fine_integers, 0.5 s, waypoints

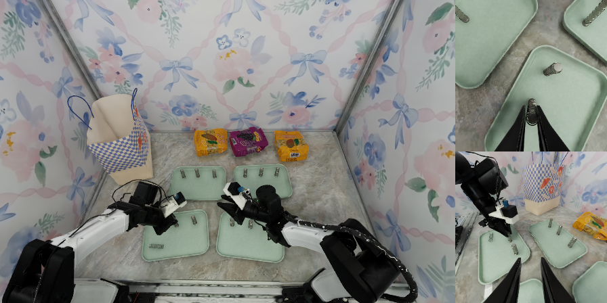R 283 -25 152, 44 86 -25, 89 -45 -2, 30. L 264 165 56, 26 -41 -87, -83 -56 1, 17. Camera -103 -56 878, 64 1 -76, -3 -100 -3
28275,-2493,15201,-17759,-10697,-13572,3013,26434,16487,5564,24946,-13273,6376,1659

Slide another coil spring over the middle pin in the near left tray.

28276,-2491,15201,-17759,-10697,-13572,3092,26430,16494,5407,24909,-13387,6335,3622
